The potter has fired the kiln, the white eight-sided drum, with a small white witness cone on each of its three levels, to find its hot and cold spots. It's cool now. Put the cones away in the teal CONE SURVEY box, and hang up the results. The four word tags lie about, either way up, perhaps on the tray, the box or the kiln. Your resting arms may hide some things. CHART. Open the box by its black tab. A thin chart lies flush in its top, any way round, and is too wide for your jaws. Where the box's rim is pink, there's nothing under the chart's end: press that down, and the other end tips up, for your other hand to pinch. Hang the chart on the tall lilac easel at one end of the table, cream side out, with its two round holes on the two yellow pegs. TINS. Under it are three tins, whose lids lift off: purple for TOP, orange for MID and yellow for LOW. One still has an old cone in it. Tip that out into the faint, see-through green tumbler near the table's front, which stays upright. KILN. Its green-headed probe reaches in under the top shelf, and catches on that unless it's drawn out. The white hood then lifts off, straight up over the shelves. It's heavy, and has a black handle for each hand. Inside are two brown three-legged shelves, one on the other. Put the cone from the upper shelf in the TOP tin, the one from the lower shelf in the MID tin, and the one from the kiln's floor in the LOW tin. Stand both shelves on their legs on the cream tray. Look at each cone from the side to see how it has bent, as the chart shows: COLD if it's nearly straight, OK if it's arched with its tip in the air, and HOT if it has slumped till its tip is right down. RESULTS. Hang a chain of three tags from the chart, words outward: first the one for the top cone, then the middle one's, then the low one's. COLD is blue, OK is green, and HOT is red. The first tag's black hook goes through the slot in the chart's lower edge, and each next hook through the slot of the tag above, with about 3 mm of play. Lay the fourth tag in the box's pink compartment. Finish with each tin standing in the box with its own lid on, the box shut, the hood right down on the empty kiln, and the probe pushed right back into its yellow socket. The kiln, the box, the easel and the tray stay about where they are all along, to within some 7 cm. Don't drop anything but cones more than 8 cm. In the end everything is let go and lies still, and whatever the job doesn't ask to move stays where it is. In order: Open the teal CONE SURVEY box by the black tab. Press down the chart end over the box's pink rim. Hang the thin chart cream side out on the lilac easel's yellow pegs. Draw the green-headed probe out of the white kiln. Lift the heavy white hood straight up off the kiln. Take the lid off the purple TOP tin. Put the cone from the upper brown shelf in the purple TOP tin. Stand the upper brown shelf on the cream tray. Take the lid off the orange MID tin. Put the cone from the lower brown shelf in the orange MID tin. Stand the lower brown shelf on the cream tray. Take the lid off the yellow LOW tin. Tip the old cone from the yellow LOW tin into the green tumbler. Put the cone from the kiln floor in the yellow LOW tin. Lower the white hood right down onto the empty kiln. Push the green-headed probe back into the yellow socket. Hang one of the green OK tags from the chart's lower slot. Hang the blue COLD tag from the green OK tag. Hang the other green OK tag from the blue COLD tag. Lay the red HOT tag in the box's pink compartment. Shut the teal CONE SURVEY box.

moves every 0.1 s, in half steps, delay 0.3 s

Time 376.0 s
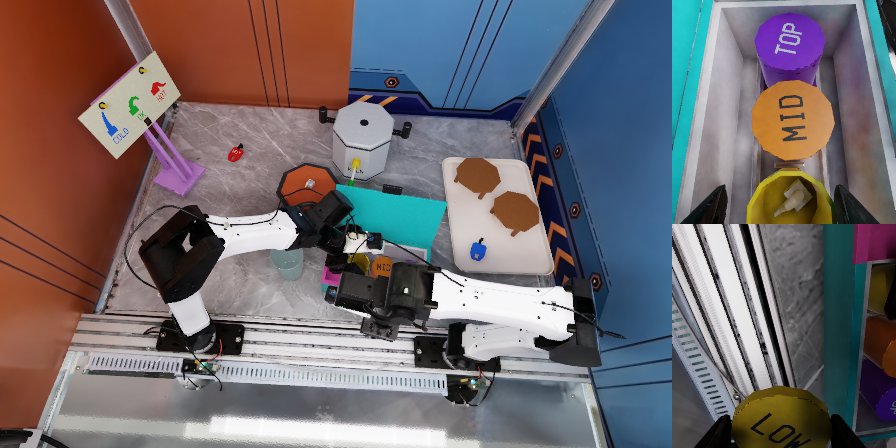C562 R525693298495599510527491596059 L522710336568572490483503402069

L483526489494500506500
L483526491494500506500
L483524491494498508500
L492510496
L500494500
L498494500
L498494502
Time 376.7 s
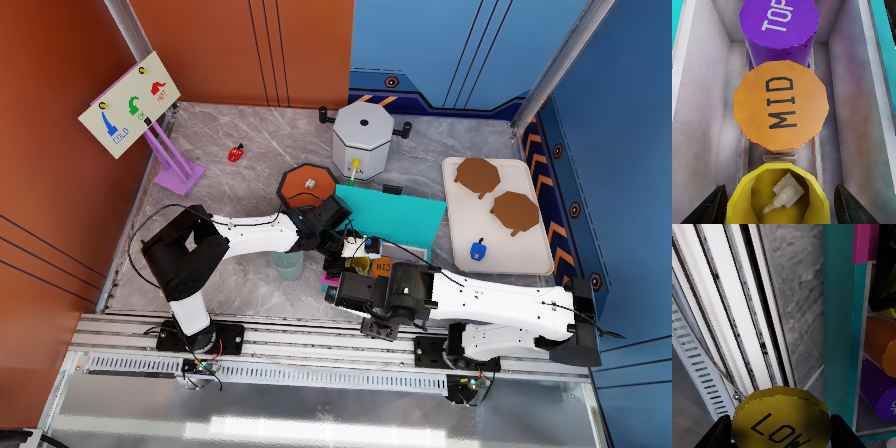C562 R525693298495599510527491596059 L520714334566574488482500402069

L498494500
L498494500
L498494500
L498494500
L498494500
L500494500
L500496500
L502496500
L502496500
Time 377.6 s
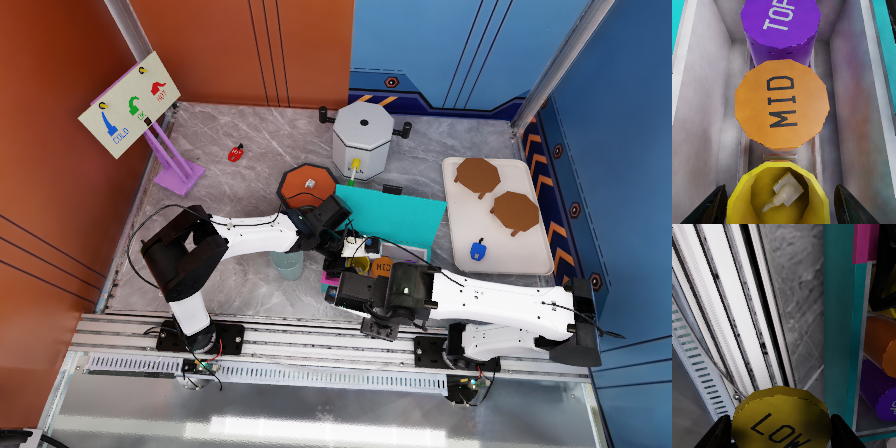C562 R525693298495599510527491596059 L520713334566574488483499401069

L502496500
L502496500
L504496500502502498494
L504496502502502498494
L504496502502502498488
L504496502502502498488
L504496502502502498488
L504496502502502498488
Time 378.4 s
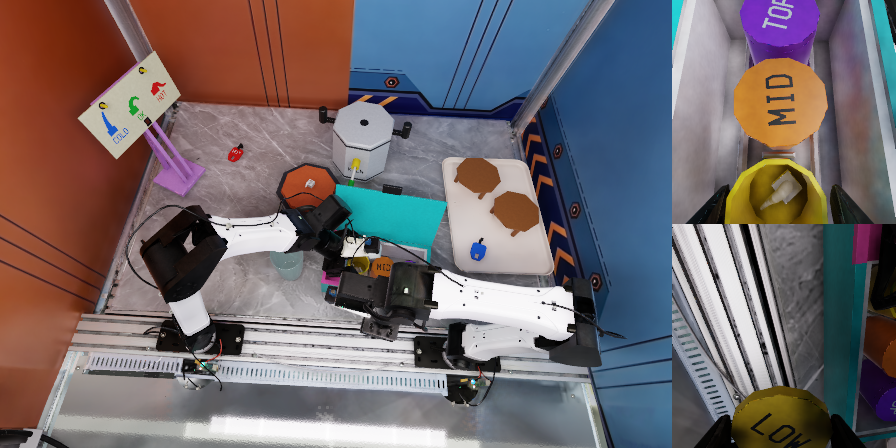C562 R525693298495599510527491596059 L520713334565575488483499401060

L504496502502500498494
L504496502502502498494
L504496502502500498494
L502498502500500498504
L504498502
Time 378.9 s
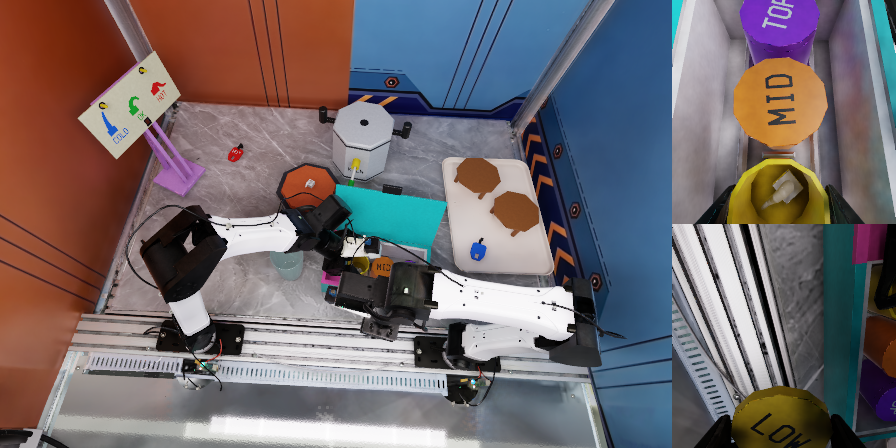C562 R525693298495599510527491596059 L520713334565575488483499401056

L502496502
L504498500
L504498502
L504498502
L504498502
L504498500
L504498500
L504498500
L502498502
hold
R520488497505500512500 L498488498500500500500
R540478494507502524500 L496478494498502502500
R558468491510502533500 L494454492496502504500
R562464492512502537500 L489434491
R560472492512502535500 L489418489
R558478495512504533500 L485414487
R536486500509504521500 L479426487501500510500
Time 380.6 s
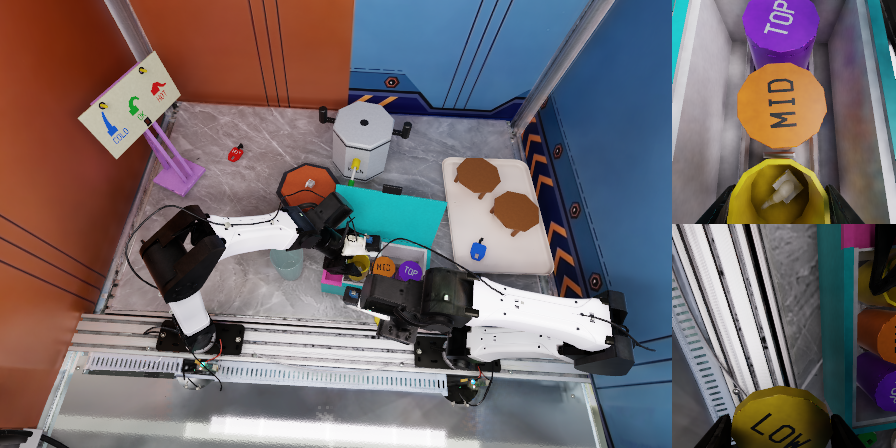C562 R535687296475596515528493596059 L521707335565575488483499401056

R514492503507504510500 L473440492505500516500
R496502506 L460462496520500525500
R490502509 L450478501532500532500
R490500509 L432488502542502538500
R490500507 L420488507547502541500
